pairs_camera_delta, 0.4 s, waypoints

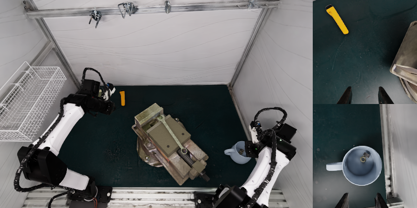R 433 205 715, 18 25 95, 98 -2 -18, 35. L -240 19 839, 27 12 96, 91 29 -29, 36. Camera 870, -4 -63 -78

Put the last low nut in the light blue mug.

done
